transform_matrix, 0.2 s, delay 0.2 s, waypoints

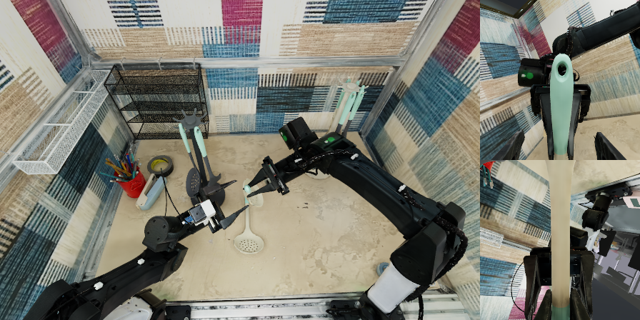R 252 27 297, -30 87 -40, -81 -45 -37, 15. L 225 61 319, 31 -88 36, -81 -45 -39, 64. Camera -47 57 795, 63 -1 -78, -3 -100 -1
right matrix: 0.498 -0.814 -0.298 0.252 -0.212 -0.448 0.869 0.027 -0.841 -0.370 -0.395 0.297; gripper: 0.015
left matrix: -0.502 -0.806 0.314 0.225 0.173 -0.449 -0.877 0.061 0.847 -0.386 0.365 0.319; gripper: 0.064

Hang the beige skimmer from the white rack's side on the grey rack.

right matrix: 0.490 -0.815 -0.310 0.252 -0.210 -0.455 0.865 0.027 -0.846 -0.359 -0.395 0.298; gripper: 0.000
left matrix: -0.530 -0.787 0.316 0.231 0.170 -0.464 -0.870 0.043 0.831 -0.407 0.379 0.329
